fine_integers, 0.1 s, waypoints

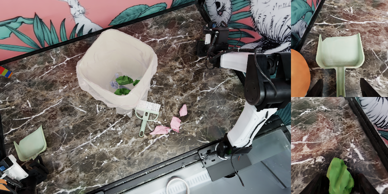R 482 -457 13, 67 -24 -71, -34 -94 0, 59. L 226 420 65, 72 15 -68, 21 -98 1, 57. Camera 131 -10 750, 26 -10 -96, -36 -93 0
48164,-45679,1345,27444,-4836,11420,5887,22567,41966,6488,-27917,-3028,-12290,5709

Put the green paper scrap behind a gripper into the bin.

48234,-45762,1232,27481,-4870,11295,4433,22578,41970,6544,-27865,-3061,-12280,5594
